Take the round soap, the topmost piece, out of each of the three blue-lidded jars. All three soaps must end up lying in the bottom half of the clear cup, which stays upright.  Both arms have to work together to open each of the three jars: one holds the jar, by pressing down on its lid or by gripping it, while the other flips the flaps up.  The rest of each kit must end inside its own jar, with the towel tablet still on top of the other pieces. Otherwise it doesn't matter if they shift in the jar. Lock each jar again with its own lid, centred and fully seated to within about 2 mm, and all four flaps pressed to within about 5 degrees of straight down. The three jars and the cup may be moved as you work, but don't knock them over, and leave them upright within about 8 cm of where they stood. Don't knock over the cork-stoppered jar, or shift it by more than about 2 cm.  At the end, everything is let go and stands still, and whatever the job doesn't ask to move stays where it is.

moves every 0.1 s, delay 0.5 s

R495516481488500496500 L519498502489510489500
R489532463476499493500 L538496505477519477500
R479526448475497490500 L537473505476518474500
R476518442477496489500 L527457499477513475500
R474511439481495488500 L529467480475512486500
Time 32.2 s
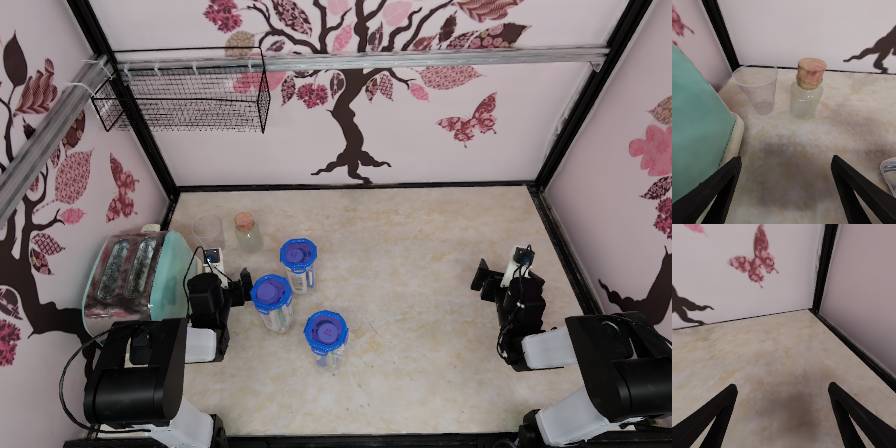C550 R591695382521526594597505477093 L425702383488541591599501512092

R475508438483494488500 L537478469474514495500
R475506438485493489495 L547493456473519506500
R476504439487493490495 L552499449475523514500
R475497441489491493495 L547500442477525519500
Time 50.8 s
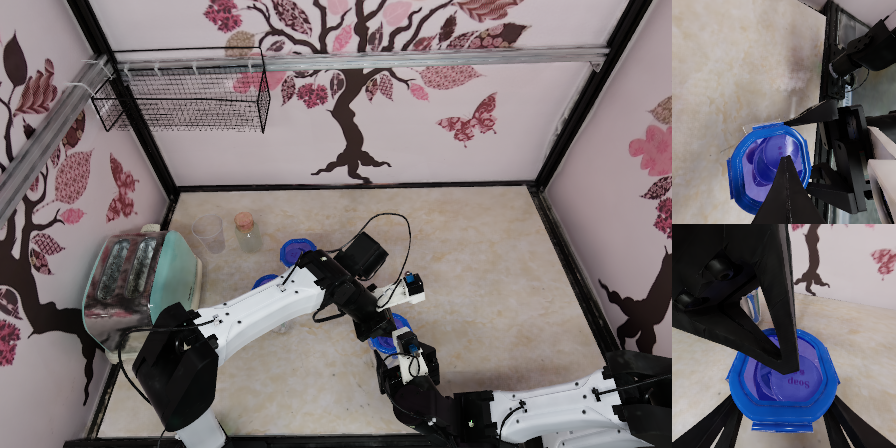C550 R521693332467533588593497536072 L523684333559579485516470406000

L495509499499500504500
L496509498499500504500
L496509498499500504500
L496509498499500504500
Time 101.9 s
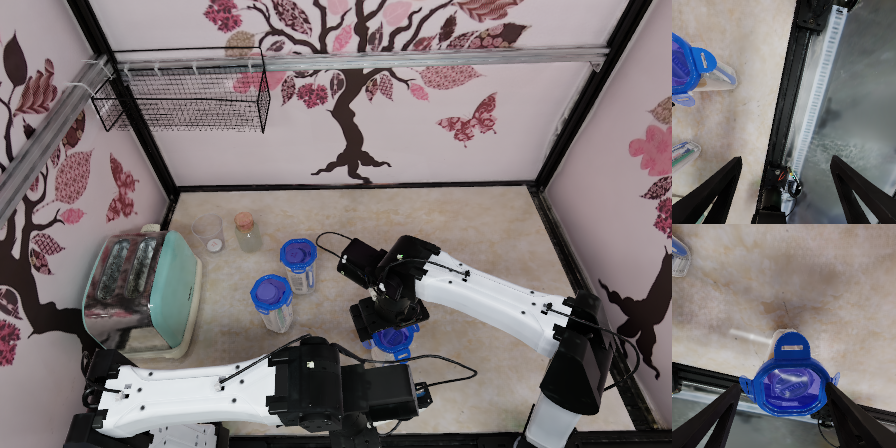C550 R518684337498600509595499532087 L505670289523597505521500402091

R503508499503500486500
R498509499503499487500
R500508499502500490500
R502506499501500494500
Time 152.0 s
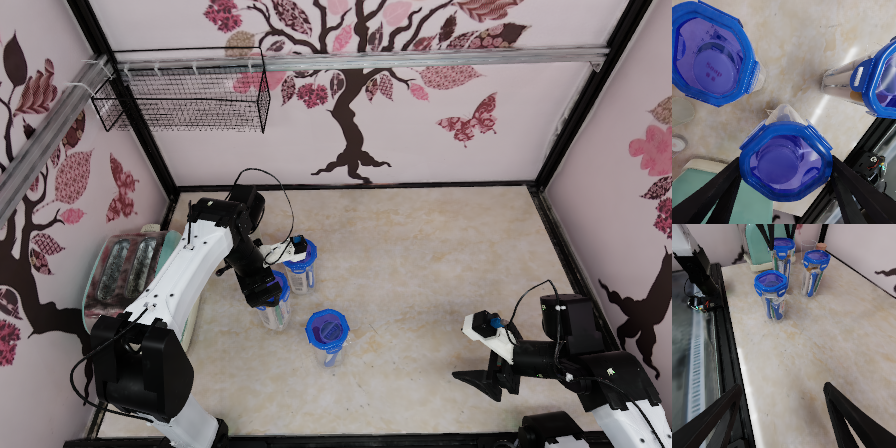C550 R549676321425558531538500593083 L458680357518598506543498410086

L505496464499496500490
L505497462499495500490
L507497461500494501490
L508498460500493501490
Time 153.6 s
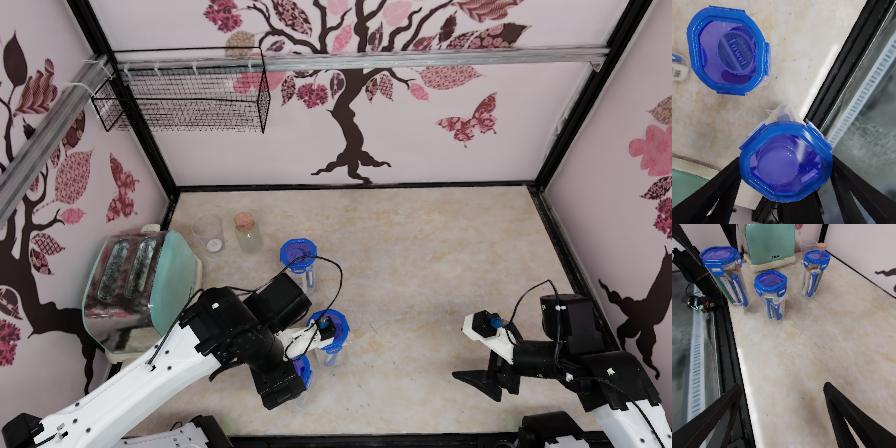C550 R549676321425558531538500593083 L473676311518598506541498409086

L553492526505499497490
L550494528504499497490
L546494531504500498490
L543494533503500498490
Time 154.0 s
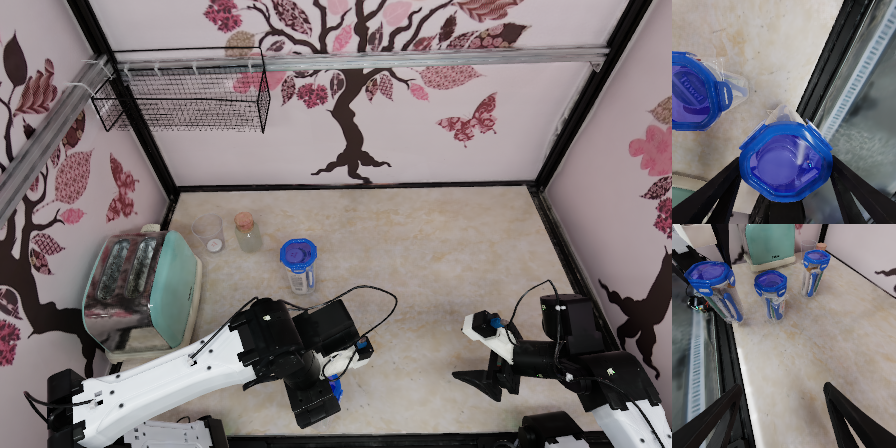C550 R549676321425558531538500593083 L487678306515599503536497407086

L538494536503500498490
L535494536503501499490
L530495534
L528496532
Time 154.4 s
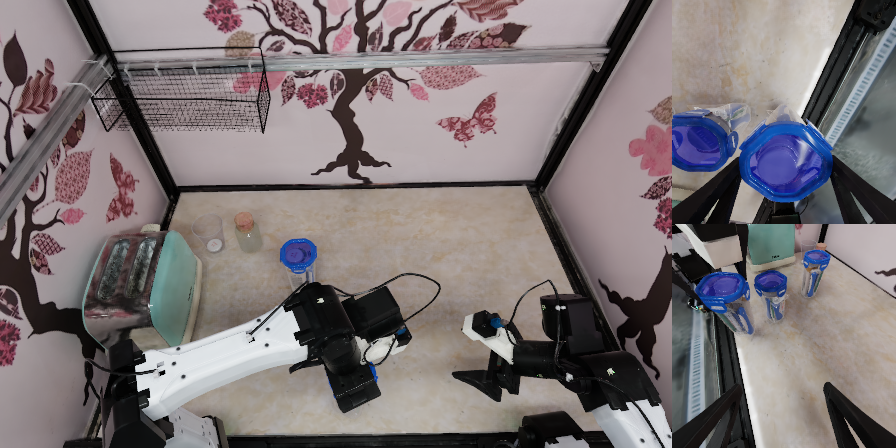C550 R549676321425558531538500593083 L503678312515599503536497407086

L524497530
L522497529
L521497527
L519497526
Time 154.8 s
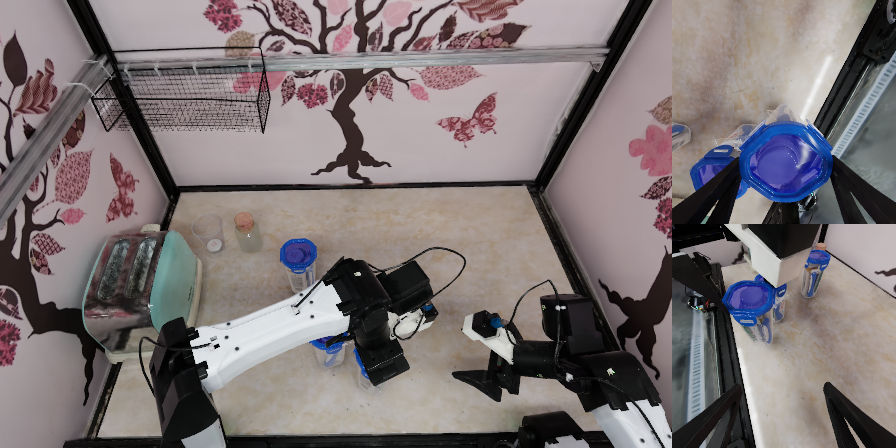C550 R549676321425558531538500593083 L514678322516599504536498407086

L517497523
L515498521
L516497519501500498490
L517497518502500497490
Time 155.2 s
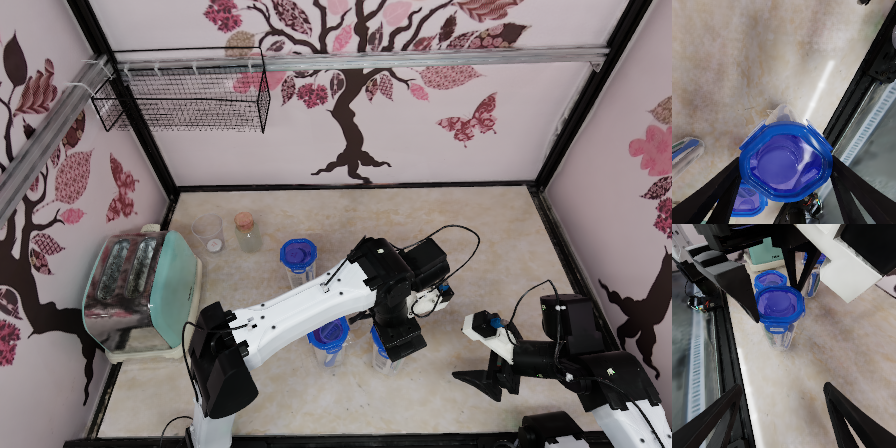C550 R549676321425558531538500593083 L522678332516599505536499407086

L517499516503500495490
L518501515503500494490
L513510510502500496490
L510518507502500497490
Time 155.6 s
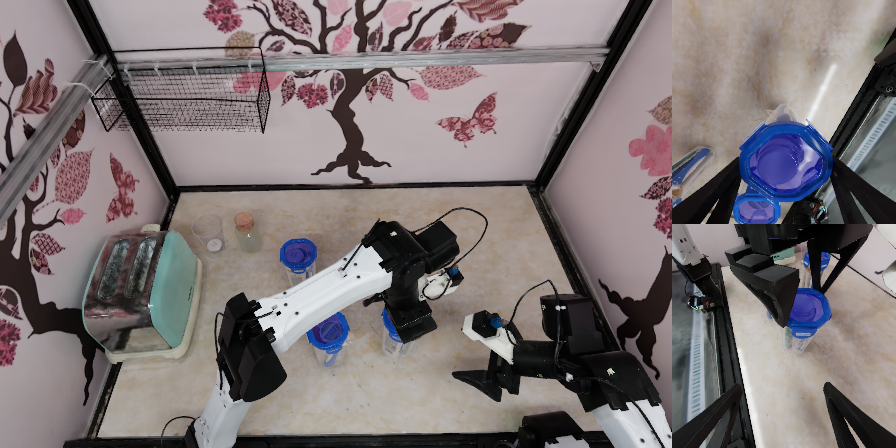C550 R549676321425558531538500593083 L528677339516598506536500407086

L504525502500500500490
L499523499499500501490
L502506501
L506495503503500495490
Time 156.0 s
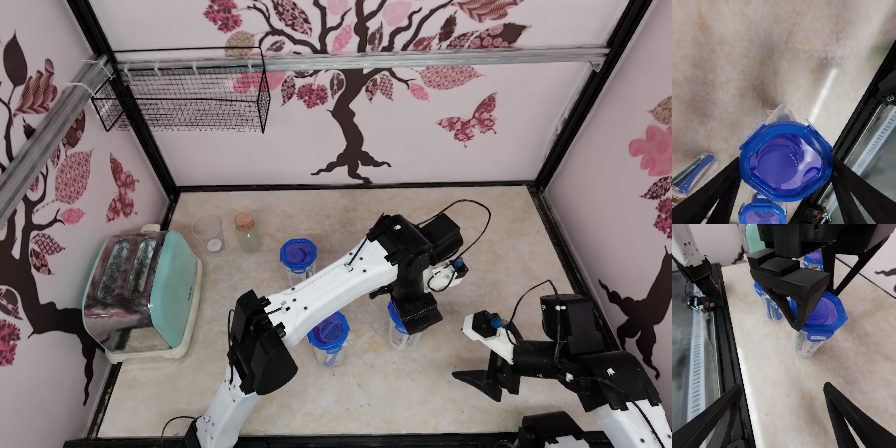C550 R549676321425558531538500593083 L531677343519598507536500407086

L506494504503500496490
L506494504503500496490
L506494504503500497490
L506494504503500497490
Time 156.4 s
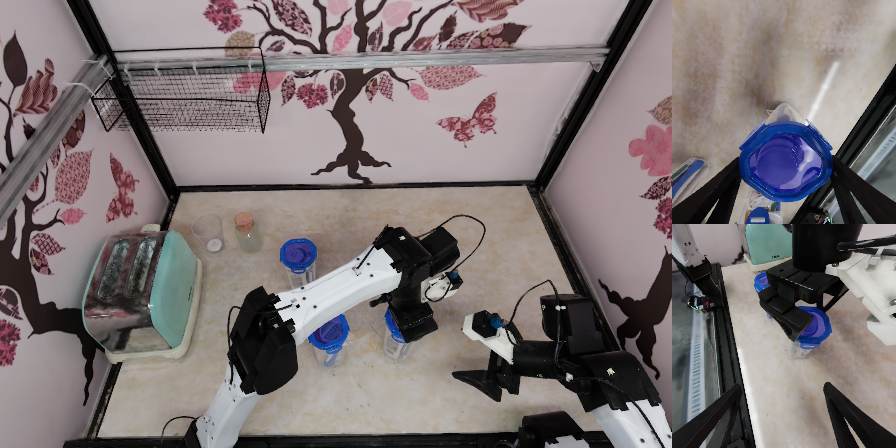C550 R549676321425558531538500593083 L529687342514599504536499407086

L505494503502500497490
L505495503502499497490
L503495502
L500496500
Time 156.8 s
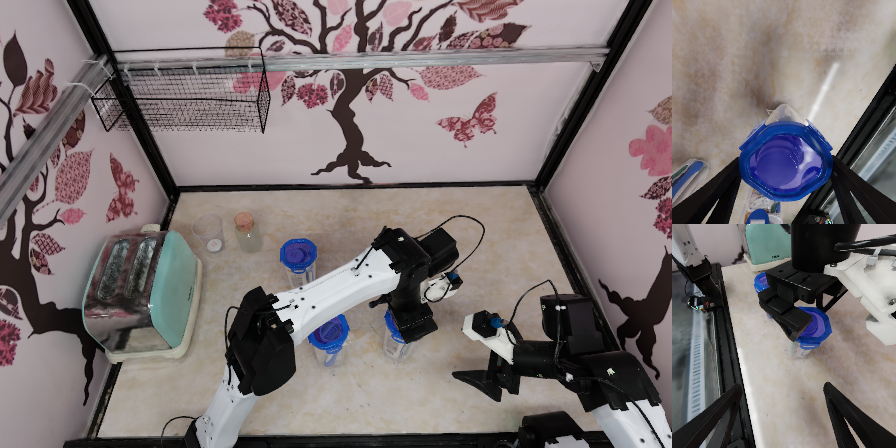C550 R549676321425558531538500593083 L529687342515599504535499407086

L499496499
L498496499
L498496499
L498496499
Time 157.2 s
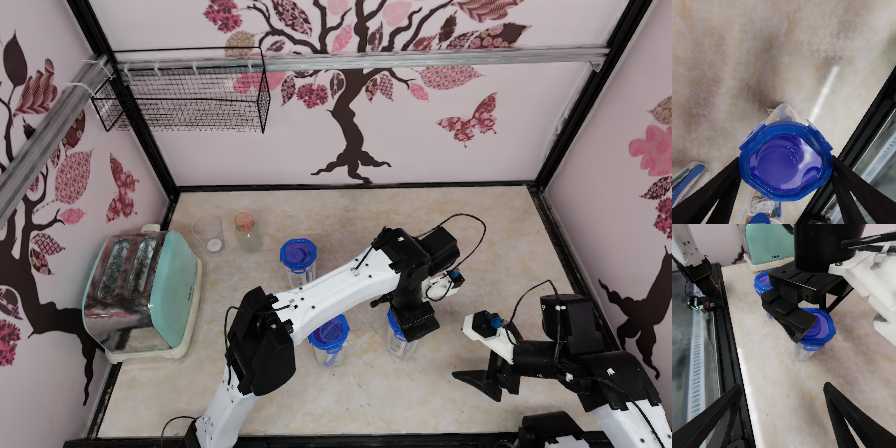C550 R549676321425558531538500593083 L531687343517598506535500406086

L498497499
L499498499
hold
hold
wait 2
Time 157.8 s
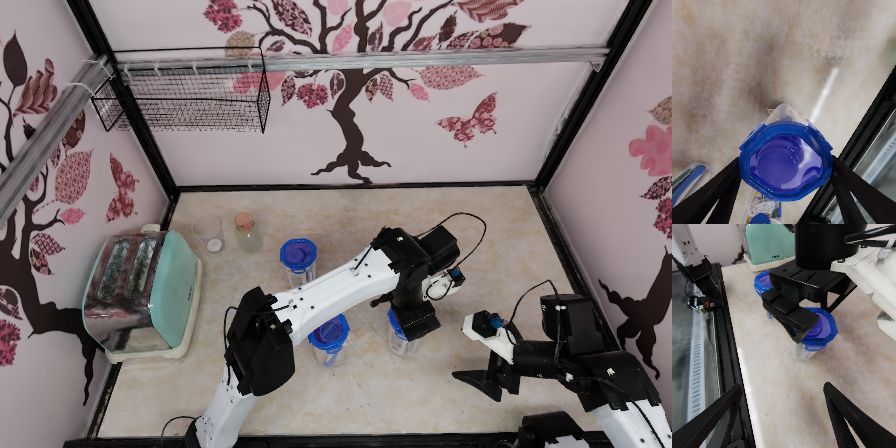C550 R549676321425558531538500593083 L531686343518598507536500407086

hold
hold
R498499504501500503500 L501502501
R496498507503500505500 L502503502501501499490
